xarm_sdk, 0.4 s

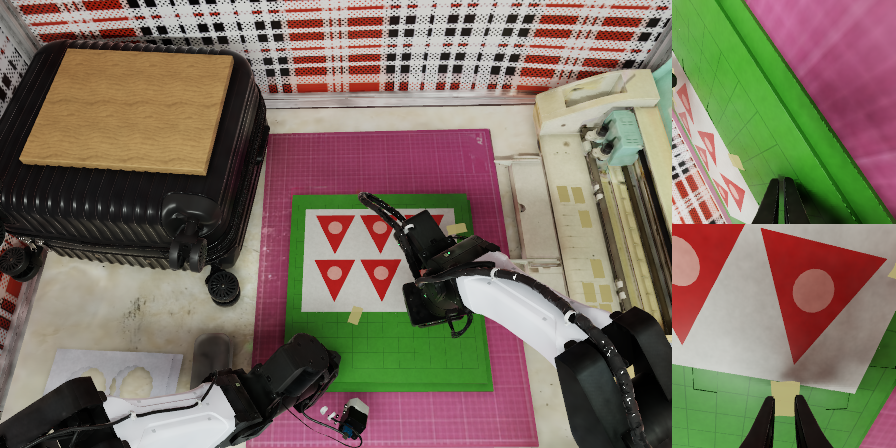R 297 -134 37, 10 2 -99, 22 -98 1, 17. L 220 29 22, 47 -47 -75, -52 54 -66, 3. Camera 9 -13 902, 46 4 -89, 1 -100 -4
right.set_servo_cartesian([297.5, -133.8, 37.2, 179.7, -6.1, 12.8])
right.set_gripper_position(160)
left.set_servo_cartesian([220.4, 28.6, 22.0, -138.6, 0.4, -135.3])
left.set_gripper_position(27)

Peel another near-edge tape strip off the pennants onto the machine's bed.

right.set_servo_cartesian([329.5, -238.6, 84.1, 179.5, -3.8, 7.6])
right.set_gripper_position(18)
left.set_servo_cartesian([217.5, 32.1, 17.4, -140.1, 0.5, -135.3])
